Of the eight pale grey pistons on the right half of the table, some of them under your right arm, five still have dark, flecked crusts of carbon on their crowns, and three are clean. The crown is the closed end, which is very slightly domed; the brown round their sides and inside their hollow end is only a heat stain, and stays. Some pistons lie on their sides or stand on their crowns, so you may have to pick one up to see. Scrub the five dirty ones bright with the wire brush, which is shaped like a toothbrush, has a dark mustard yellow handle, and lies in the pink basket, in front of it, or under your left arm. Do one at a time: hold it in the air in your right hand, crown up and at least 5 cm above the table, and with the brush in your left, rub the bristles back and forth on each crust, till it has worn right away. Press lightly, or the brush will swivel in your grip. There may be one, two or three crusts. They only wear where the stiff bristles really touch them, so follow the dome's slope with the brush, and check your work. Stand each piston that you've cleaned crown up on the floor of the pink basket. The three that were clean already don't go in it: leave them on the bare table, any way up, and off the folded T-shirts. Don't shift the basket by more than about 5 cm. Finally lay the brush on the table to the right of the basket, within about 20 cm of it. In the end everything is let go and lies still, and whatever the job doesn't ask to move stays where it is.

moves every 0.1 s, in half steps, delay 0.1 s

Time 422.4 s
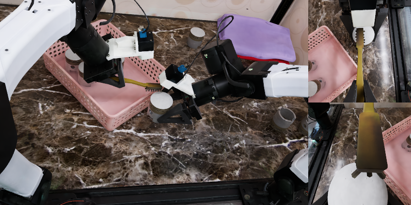C550 R533645366420558489488502599055 L505620363558581508511502401010

R492484501501498506490 L437538472491498476491
R492484501501498506490 L480520475497506481491
R492484501501498506490 L514500476500514486491
R494486501 L515500480498510488491
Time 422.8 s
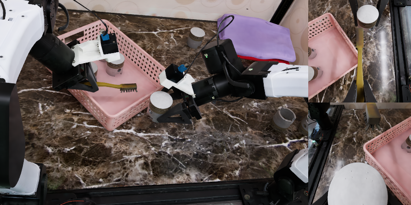C550 R533644366419558489487501599055 L493625362564576511517500401010

R496488501 L513502480495506491491
R498494502 L511504481495504491491
R500496500 L508504485495504493491
L506502489
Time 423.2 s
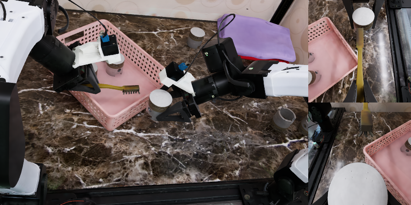C550 R532643366418556488487501599055 L495625361566574508514499401010

L503498494
hold
hold
hold
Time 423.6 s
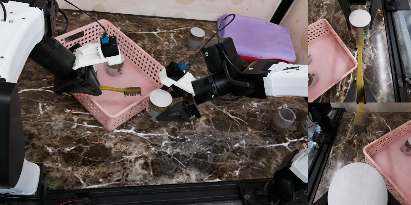C550 R532643366418556488487501599055 L495625360568573507513498401010

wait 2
R485502546501530494490 L507500493500504502491
R472506593502560488490 L517500484500510502491
R448510632502580486490 L532502473500520502491
R433520650500590484490 L542502464500526502491
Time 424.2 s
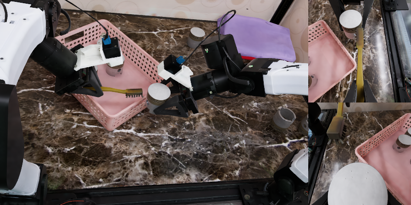C550 R530641373418557500501501600055 L497625358568573505510498400010

R424532652498596484490 L546502461500528502491
R422536652498600488490 L546502462502528502491
R423558636498596490490 L546502462500530502491
R427582618498590490490 L546502462500530502491
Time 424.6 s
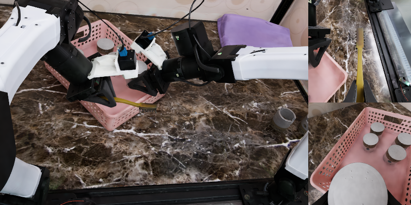C550 R516644393429564530541502591055 L505625352568573493493498400010

R434606587499572492490 L530502476500518502491
R438616563501556492490 L515502492500508502491
R466604537503538492490 L503502505
R488586525505526495490 L501502508
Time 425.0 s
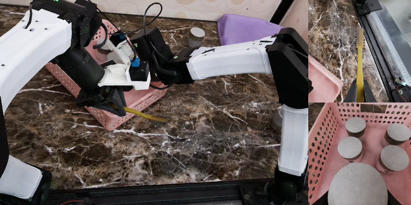C550 R504660404444568546566503575055 L509625347567573486481498402010

R506560515505518495490 L501502508
R508546511507514495490 L501502506
R509542507505510493490 L501502508
R510542503505508493490 L501502506
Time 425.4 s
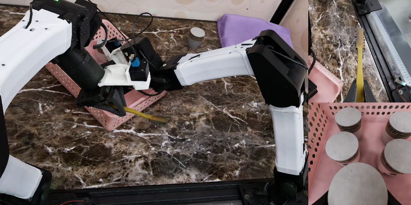C550 R503666406447569550570503571055 L509625347567573486482498402010

R512540502503506490490 L501500506
R512536502505506493490 L501500506
R512536502503506490490 L499498506
R512536500503506490490 L499500504
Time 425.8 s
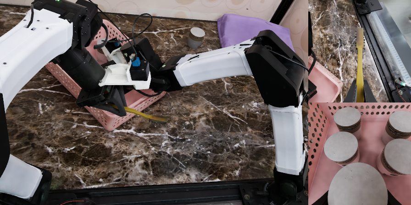C550 R503666406447568550571503571055 L510625348567573485482497402010

R512536498503506490515
R510528498501504492515
R505512497503502496514
R504506499
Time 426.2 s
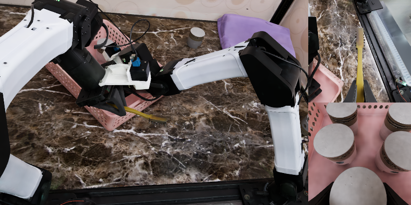C550 R504670407450569553572500569068 L510626348566573486482497402010

R522496489494502489500
R539486482485504478500
R543430484487506482500
R535360493493508493500
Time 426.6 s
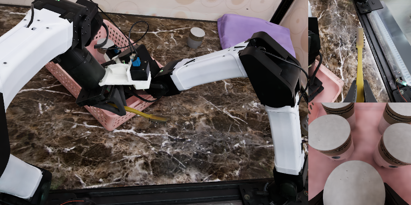C550 R507672405456573551573497568069 L510625348566573486482498402010

R540304506503510509500
R551286514509512518500
R595336512506512511500
R632394512500514502500
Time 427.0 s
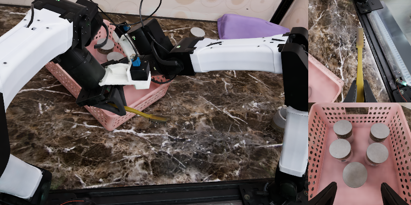C550 R511647405454570555576499565069 L510625348566573486482498402010

R665454507493514493505
R674486498489510490505
R670492489489506490506
R660482486491502495500
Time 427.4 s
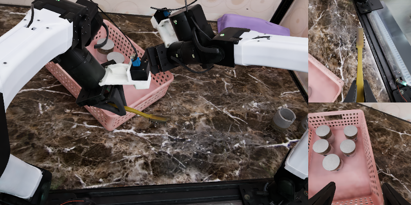C550 R535639408461571559583498556074 L510625348566573486482498402010

R652474487494500499500
R648476484494498499500
R646480482494496499505
R642484481492494499505
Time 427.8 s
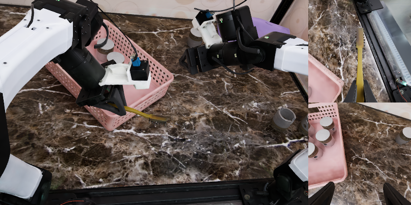C550 R562636409466572561587498550077 L510625348566573486482498402010

R639484479492494499505
R635484478492492501500
R644482485496504501500
R653480495497514504500
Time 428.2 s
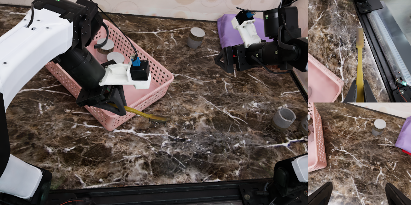C550 R588633411472572564591498542083 L510625348566573486482498402010

R597486488497508504500
R535492481495496503500
R487492478497484504500
R483490479497486506500
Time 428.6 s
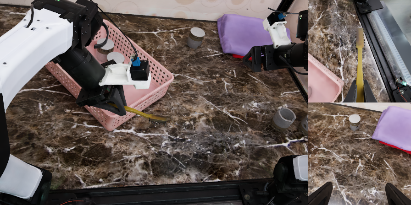C550 R606632412480573566595497532083 L510625348566573486482498402010

R485488481499488506500
R487488482499490506500
R490486486501492504500
R495488491
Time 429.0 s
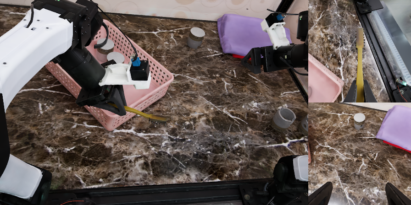C550 R604632411476573564593499536083 L510625348566573486482498402010

R498492498
hold
R502496502
R501496504
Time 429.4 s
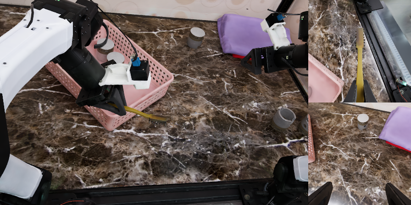C550 R603631409473573563592500539083 L510625348566573486482498402010

R501496504
R501494504
R501496504
R502498502
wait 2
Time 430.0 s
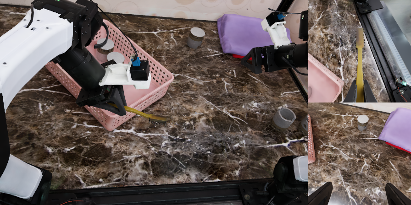C550 R603630410473572564592500539083 L510625348566573486482498402010

L518490553500464502491
L535482604499430504491
L559468634502408502491
L571460646502400500491
L578456651503396496491
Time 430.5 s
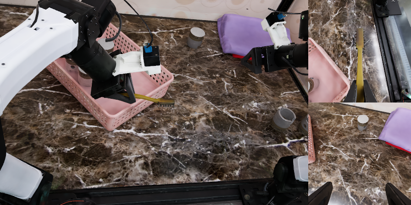C550 R603630410473572564592500539083 L516623357566575503507497400010

L579456660503394494491
L583466662505392491491
L584470664508392489491
L583494660510396489491
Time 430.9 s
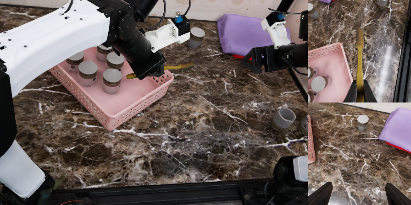C550 R603630410473572564592500539083 L531617375558576530548498412010

L579512658510398489491
L569546644509402493491
L561568635509404497491
L559576628510408498491
